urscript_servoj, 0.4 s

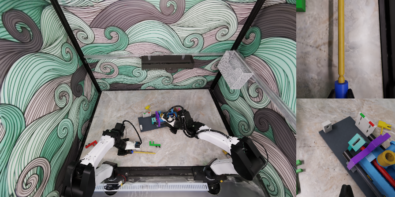R joints 33 81 44 -5 -22 -25, 286 -47 128, 37 68 -63, 91 -42 8, 0. L joints -13 66 33 -58 25 79, 127 198 58, -10 -42 -90, -100 5 8, 16. Camera -114 61 905, 64 1 -77, -1 -100 -2
servoj([0.5717, 1.4202, 0.7634, -0.0892, -0.3898, -0.4287]) # right
rq_move(255) # right
servoj([-0.2274, 1.1439, 0.5800, -1.0101, 0.4398, 1.3705]) # left
rq_move(213) # left

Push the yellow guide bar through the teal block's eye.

servoj([0.7823, 1.6087, 1.1959, -0.4739, -0.0263, 0.0020]) # right
servoj([-0.0163, 1.2439, 0.9707, -1.4314, 0.4671, 1.5382]) # left
rq_move(255) # left
